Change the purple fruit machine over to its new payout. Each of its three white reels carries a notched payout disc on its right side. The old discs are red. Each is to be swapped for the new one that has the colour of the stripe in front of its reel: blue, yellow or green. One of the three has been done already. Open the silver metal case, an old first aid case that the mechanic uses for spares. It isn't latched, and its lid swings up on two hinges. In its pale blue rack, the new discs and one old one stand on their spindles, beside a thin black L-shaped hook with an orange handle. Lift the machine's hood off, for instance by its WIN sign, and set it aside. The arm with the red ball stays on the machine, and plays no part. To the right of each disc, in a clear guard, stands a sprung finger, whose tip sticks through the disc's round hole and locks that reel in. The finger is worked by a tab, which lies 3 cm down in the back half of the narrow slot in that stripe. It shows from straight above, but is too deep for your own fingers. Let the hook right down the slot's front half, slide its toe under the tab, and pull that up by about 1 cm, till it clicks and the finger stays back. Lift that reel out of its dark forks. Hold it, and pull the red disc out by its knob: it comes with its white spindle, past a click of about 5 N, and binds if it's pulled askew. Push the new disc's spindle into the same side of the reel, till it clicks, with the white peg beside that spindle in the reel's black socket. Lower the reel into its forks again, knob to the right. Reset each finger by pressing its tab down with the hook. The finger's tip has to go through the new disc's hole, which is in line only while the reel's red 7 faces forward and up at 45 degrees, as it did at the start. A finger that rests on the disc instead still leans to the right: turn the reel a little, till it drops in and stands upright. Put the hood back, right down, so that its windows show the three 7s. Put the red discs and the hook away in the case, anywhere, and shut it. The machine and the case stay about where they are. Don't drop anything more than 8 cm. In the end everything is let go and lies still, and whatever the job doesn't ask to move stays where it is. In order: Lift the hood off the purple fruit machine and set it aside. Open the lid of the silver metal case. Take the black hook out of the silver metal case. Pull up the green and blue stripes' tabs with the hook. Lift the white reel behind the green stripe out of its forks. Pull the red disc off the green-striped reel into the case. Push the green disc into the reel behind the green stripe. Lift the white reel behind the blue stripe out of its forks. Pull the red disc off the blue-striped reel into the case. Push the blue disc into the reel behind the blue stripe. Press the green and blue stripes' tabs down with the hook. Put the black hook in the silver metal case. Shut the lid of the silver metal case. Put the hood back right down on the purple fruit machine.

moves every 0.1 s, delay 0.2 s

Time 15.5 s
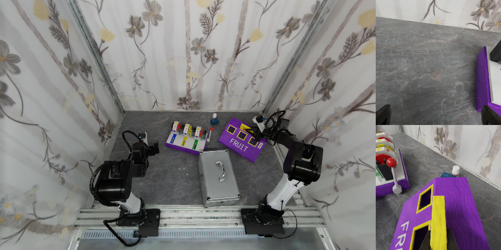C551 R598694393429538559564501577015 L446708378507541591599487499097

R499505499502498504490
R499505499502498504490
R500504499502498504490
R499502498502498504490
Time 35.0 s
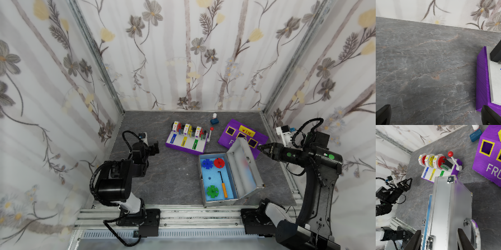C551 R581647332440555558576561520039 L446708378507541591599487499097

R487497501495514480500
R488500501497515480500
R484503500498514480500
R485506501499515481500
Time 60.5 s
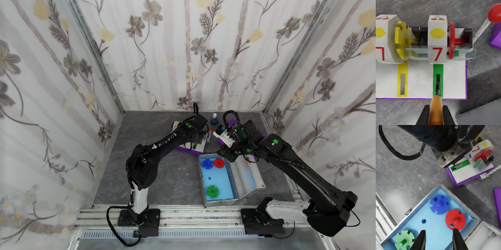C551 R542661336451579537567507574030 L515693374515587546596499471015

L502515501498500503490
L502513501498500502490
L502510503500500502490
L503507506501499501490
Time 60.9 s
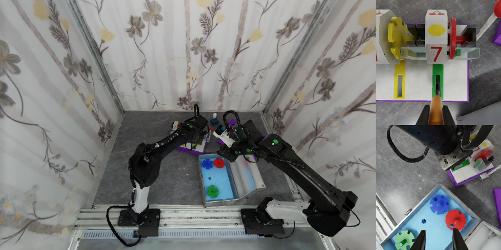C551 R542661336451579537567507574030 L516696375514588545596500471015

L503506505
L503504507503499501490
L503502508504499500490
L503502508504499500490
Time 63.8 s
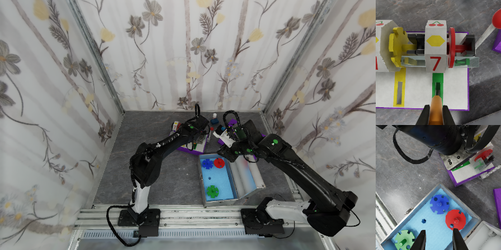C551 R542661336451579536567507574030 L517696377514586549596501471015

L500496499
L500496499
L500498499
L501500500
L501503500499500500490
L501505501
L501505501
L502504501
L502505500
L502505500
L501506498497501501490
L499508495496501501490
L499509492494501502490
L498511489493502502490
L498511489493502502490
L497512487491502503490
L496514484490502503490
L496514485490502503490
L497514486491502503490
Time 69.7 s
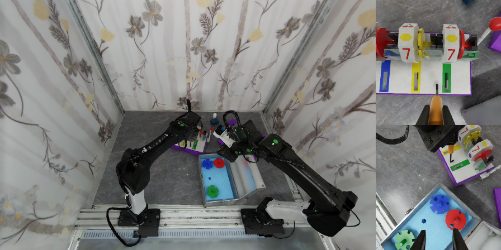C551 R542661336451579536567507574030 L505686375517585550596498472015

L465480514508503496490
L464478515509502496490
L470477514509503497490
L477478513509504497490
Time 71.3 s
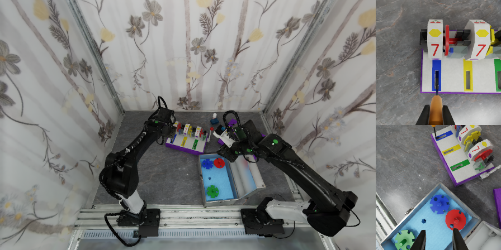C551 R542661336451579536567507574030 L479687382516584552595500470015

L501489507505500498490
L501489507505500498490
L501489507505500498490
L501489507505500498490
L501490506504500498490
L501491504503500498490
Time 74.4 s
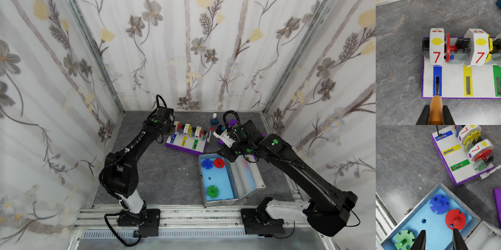C551 R542661336451579536567507574030 L479686384518582554595498470015

L500524498494500503490
L500527498493500503490
L500526497493500503490
L500527498493500503490
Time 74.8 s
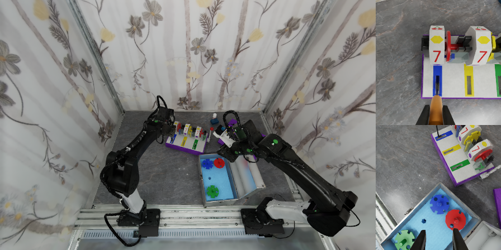C551 R542661336451579536567507574030 L479687384518583553595499470015

L500527499493500503490
L500526499493500503490
L501526499493500503490
L501525500494500503490
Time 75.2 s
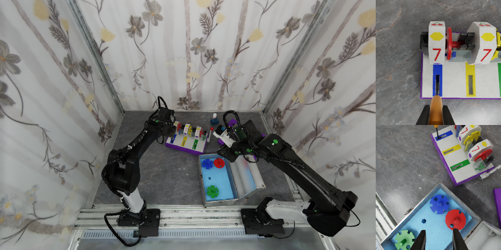C551 R542661336451579536567507574030 L479690385517584551595499470015

L501523500494500502490
L501522501494500502490
L502522502495500502490
L502521503495500502490
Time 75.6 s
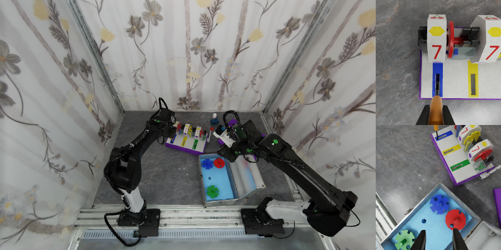C551 R542661336451579536567507574030 L479693385516586549596499470015

L502519504496500502490
L503515507498500501490
L503513505
L503511506500500501490
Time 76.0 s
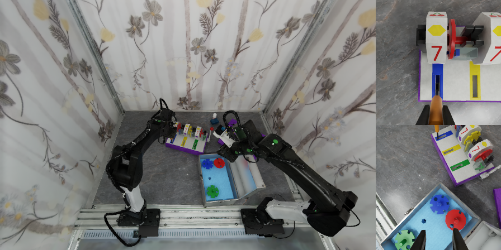C551 R542661336451579536567507574030 L479695386516587547596499470015

L503510508501500500490
L503510507
L503512505
L502513503
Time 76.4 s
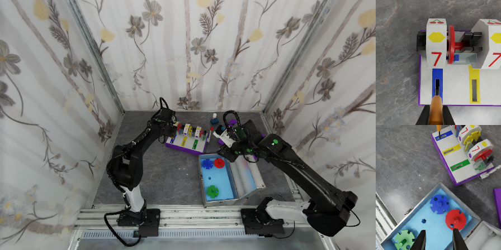C551 R542661336451579536567507574030 L480694388517585550595499470015

L501514502
L501514502
L501514501
L501513501
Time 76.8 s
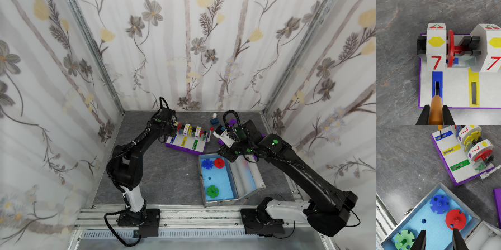C551 R542661336451579536567507574030 L480694388517585551595498470015

L501509500
L500509498
L499508498
L499508497
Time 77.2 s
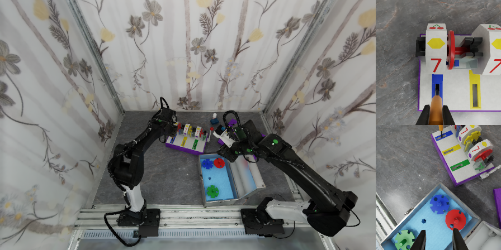C551 R542661336451579536567507574030 L481695389517585550595498470015

L499508497
L499508496
L498505495
L498502495499500501490
L498500494
L498497493500500500490
L497495493
L497492492501500500490
L497492492
L497492492
L497493492
L497492492
L497494490499500500490
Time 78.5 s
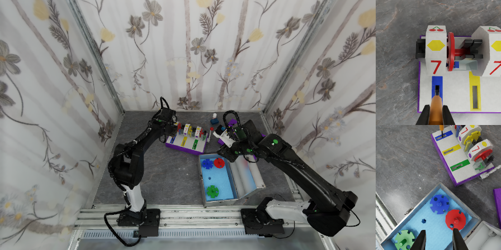C551 R542661336451579536567507574030 L481695390517584551595498470015

L497496490498500501490
L497498491497500501490
L497499491497500501490
L497499493
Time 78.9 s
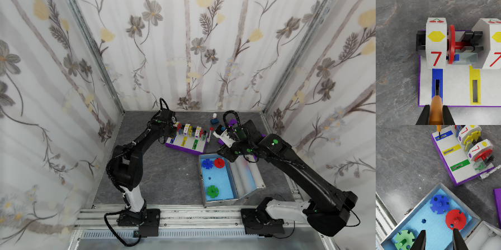C551 R542661336451579536567507574030 L480695387517585549595499470015

L498501491496500501490
L497502490496500501490
L498499494
L499498495
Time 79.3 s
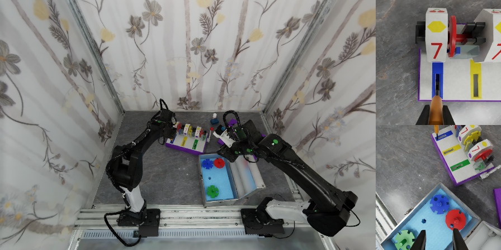C551 R542661336451579536567507574030 L479696385516587547596499470015

L499499495
L499497497
L500496499500500500490
L500496499
L500496499
L499496499
L500496499
L500496499
L500496499
L500497499
L500497499
L500497499
L500496500
L500497500
L500498500
hold
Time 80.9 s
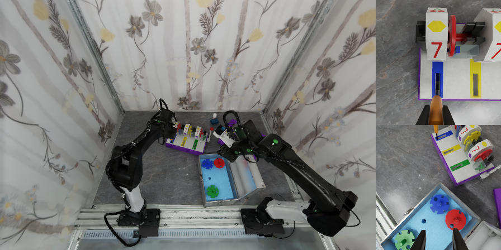C551 R542661336451579536567507574030 L479695385516587547596499470015

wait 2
L499497500501500500490
L499493499502500499490
L500486499504500499490
L501481500505500498490
L501478501506500498490
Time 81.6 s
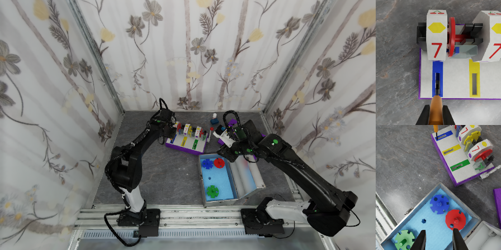C551 R542661336451579536567507574030 L479693384516586548596499470015

L500475502507500498490
L500474500508500498490
L501472498508500497490
L502482502506500498490
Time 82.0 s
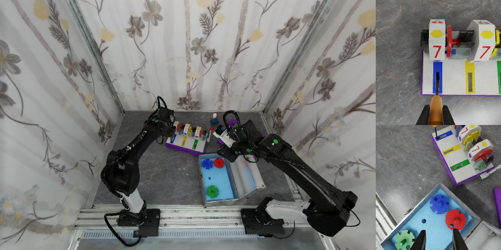C551 R542661336451579536567507574030 L478687383517584551596499470015

L503495505504500499490
L504507508501500500490
L504509509
L504509510
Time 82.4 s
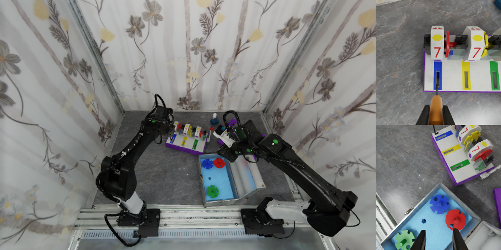C551 R542661336451579536567507574030 L478682381518582554596499470015

L504508510
L504508510
L504509510
L504508510
L504507510
L503503508
L503500505
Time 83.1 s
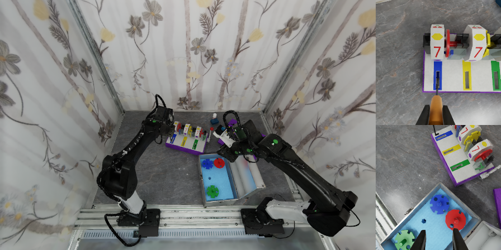C551 R542661336451579536567507574030 L478684382518583553596499470015

L501499502
L500500500
hold
L499502498
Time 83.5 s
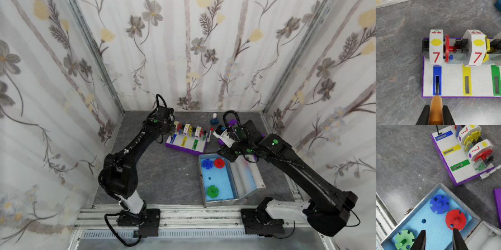C551 R542661336451579536567507574030 L479684384518581555595499470015

L499502498
L499502498
hold
hold
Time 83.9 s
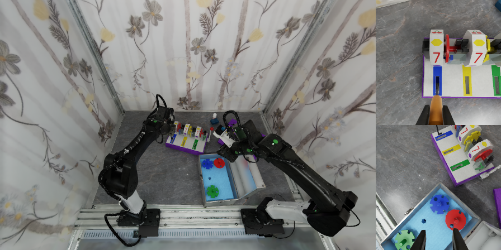C551 R542661336451579536567507574030 L479684384518581555595499470015

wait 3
L500502500
L500505500498500500490
L500506500
L500508501498500501490
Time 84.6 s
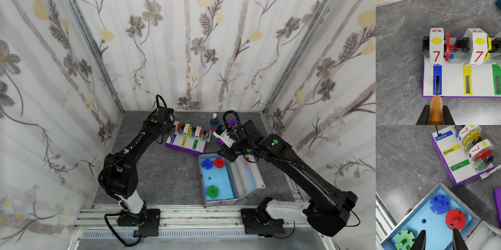C551 R542661336451579536567507574030 L479685383518582555595499470015

L501510502497500501490
L501512502497500501490
L501512502496500501490
L501511503497500501490
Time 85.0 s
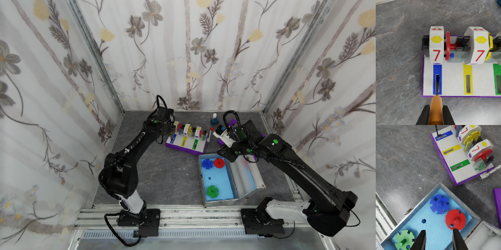C551 R542661336451579536567507574030 L479686383518582554595499470015

L501509503
L501509502497500501490
L500509501
L500509501497500501490
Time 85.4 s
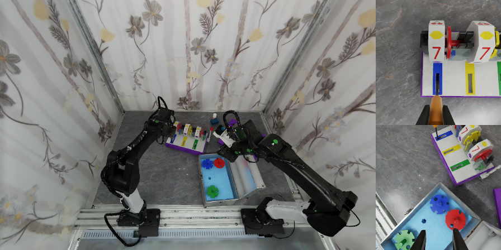C551 R542661336451579536567507574030 L479689384517584551595499470015

L500510500497500501490
L500512500497500501490
L500511499497500501490
L500512500496500501490
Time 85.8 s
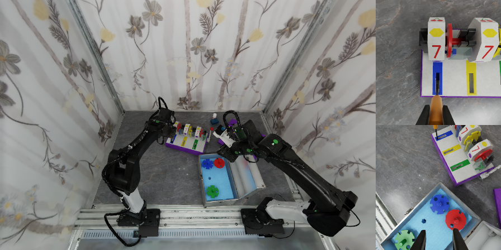C551 R542661336451579536567507574030 L479691384516585550595499470015

L500513501496500501490
L501514501496500501490
L501513501496500501490
L501512501496500501490
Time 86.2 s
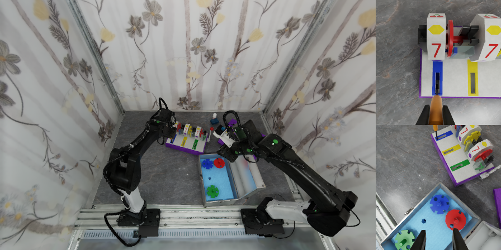C551 R542661336451579536567507574030 L479694384516586548595499470015

L501511501496500501490
L501511502496500501490
L501510502496500501490
L501509502497500501490
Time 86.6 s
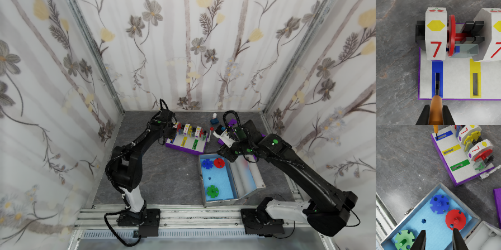C551 R542661336451579536567507574030 L479696385515587547596499470015

L502505504
L502501507500500500490
L502499507
L503496508502500499490
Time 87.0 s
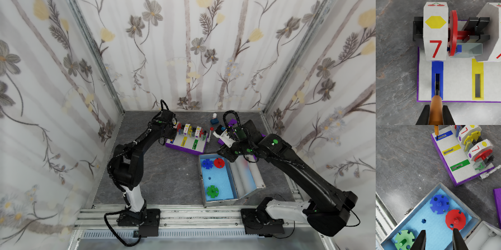C551 R542661336451579536567507574030 L479699385515588545596499470015

L504494511504500499490
L504493512504500499490
L504494511504500499490
L503495509503500499490
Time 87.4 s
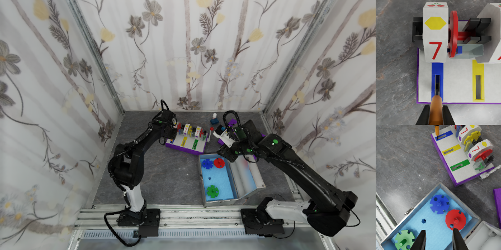C551 R542661336451579536567507574030 L480699386515588546596499470015

L503496508
L502496507
L502497506
L502497505
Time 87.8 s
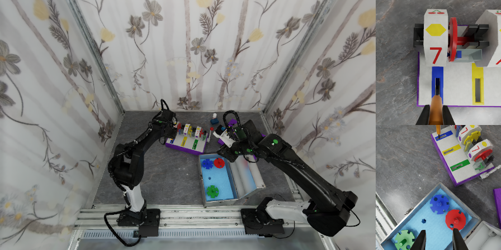C551 R542661336451579536567507574030 L480698387515587547596499470015

L501497504
L501498502
hold
hold
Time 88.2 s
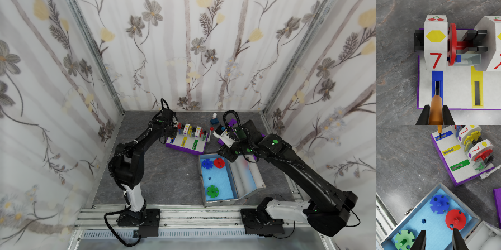C551 R542661336451579536567507574030 L480697388516586548596499470015

hold
L500497499
L500494498501500499490
L500493498
L500490497502500499490
L499487497503500499490
L499486496503500499490
L499486496503500499490
L499486497503500499490
L499486496503500499490
L499486497503500499490
L499488497
L500492498
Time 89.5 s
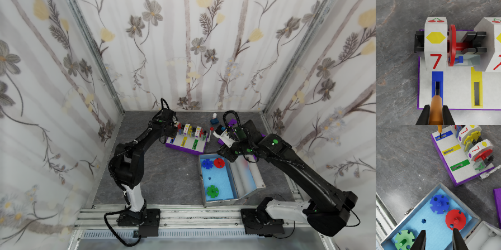C551 R542661336451579536567507574030 L480696388516586549596499470015

L500495498
L501496500
L501496500
L501496500
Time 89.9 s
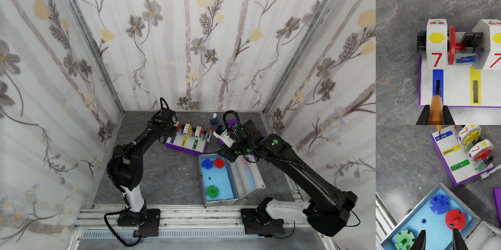C551 R542661336451579536567507574030 L480695387516585550596499471015

L501497501
L501499501
L501501502500500500490
L501503502
L502505503499500500490
L502505503
L502505503
L502505503
L502505503
L501506500498500500490
L500508498496500501490
L499510495495500501490
L498511493494500502490
L498511493494500502490
L497512491493500502490
L496514489492500503490
L496514489492500503490
L497513490493500502490
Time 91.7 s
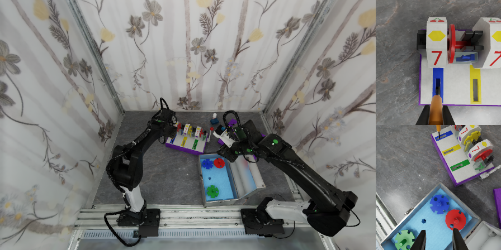C551 R542661336451579536567507574030 L480695387515586549596500471015

L498511494494500502490
L498510497496500501490
L498510497496500501490
L498512496496500501490
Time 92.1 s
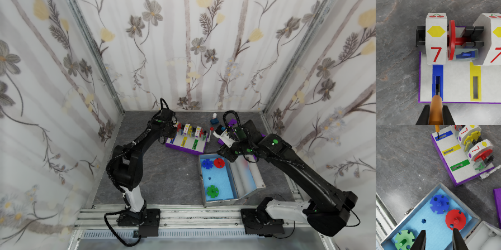C551 R542661336451579536567507574030 L480695386515586548596500470015

L498512496496500502490
L498512496496500502490
L498512496496500501490
L498512496495500501490
L498512496495500501490
L498511496496500501490
L498511496496500501490
L498509497496500501490
L498507497497500501490
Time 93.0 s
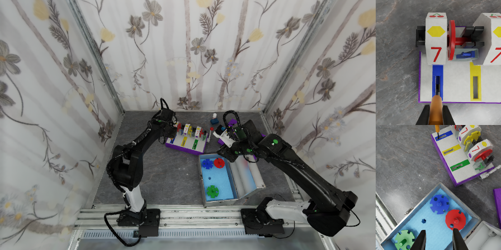C551 R542661336451579536567507574030 L480696386515587547596500470015

L499504498
hold
hold
hold
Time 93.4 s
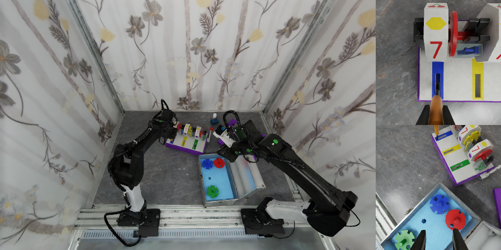C551 R542661336451579536567507574030 L479698385514588545596500471015

L499496499
L499492498502500499490
L499488497503500499490
L499483496504500499490
L499477496506500498490
L499471497507500498490
L499466498509500497490
L500463499510500497490
L504462495510500496490
L509461491511500496490
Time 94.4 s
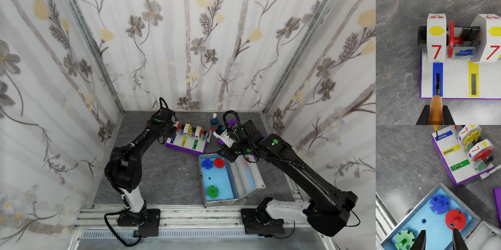C551 R542661336451579536567507574030 L479691385516585550596500470015

L520469487509500496490
L529480484507500496490
L531491485504500497490
L521495490503498498490
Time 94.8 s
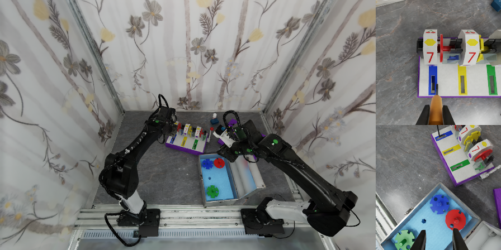C551 R542661336451579536567507574030 L483683382520581555595498469015

L515493495504496498490
L511493498505496499490
L510494498505497499490
L509494499505497499490
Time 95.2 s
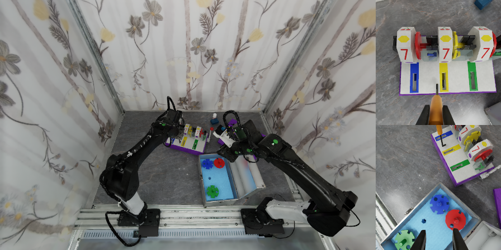C551 R542661336451579536567507574030 L492683377522581554594496467015

L506494500505497499490
L505496502504497499490
L504499503503497500490
L503501504503498500490
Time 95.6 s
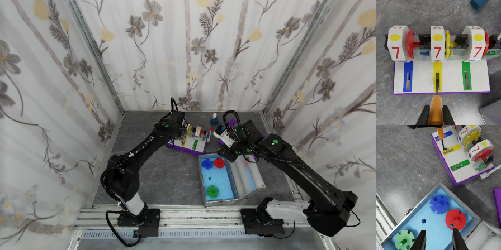C551 R542661336451579536567507574030 L495684376522581554595495468015

L503503505503498501490
L502503505503498501490
L502502505503498501490
L501501505503498501490
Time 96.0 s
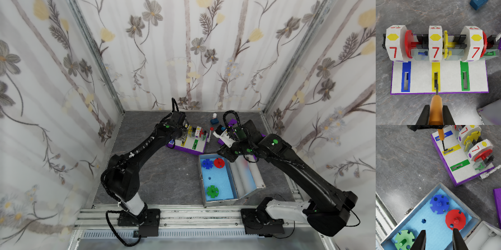C551 R542661336451579536567507574030 L496684376522581554595495468015

L501500505503499500490
L501500505503499500490
L501499505503499500490
L500500504
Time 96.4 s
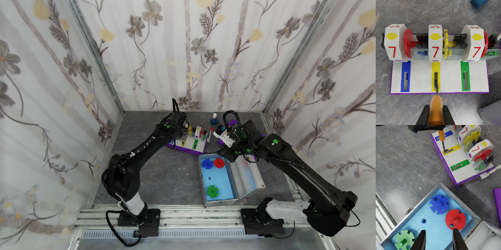C551 R542661336451579536567507574030 L496684376522581554595495469015

L500501502
hold
hold
hold
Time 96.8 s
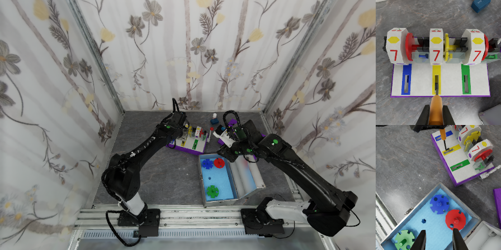C551 R542661336451579536567507574030 L496684377521580556595496469015

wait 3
L500503500
L499506501498500501490
L500507502
L500508503498499501490
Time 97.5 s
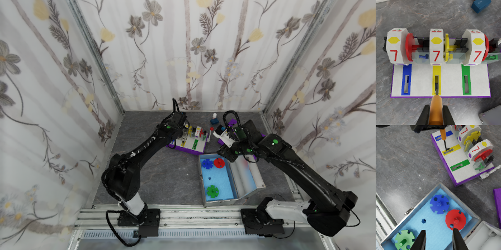C551 R542661336451579536567507574030 L496685377521580556595496470015

L500506503498499501490
L500503503
L500503503499500501490
L501503503
